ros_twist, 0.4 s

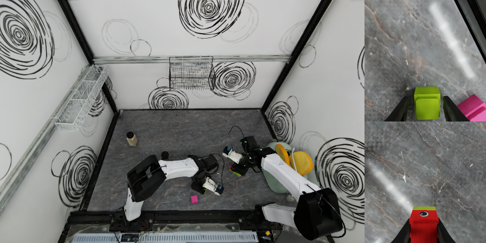R 233 -219 86, 20 24 -95, 76 -65 -1, 31. L 145 -50 23, -16 -25 -96, -86 52 1, 49. Camera -125 65 894, 65 0 -76, -1 -100 0

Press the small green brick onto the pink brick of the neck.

right_twist: {linear: {x: 0.000, y: 0.000, z: 0.000}, angular: {x: 0.00, y: 0.00, z: 0.00}}
right_gripper: {position: 0.000}
left_twist: {linear: {x: 0.001, y: -0.001, z: 0.001}, angular: {x: 0.00, y: 0.00, z: 0.00}}
left_gripper: {position: 0.049}
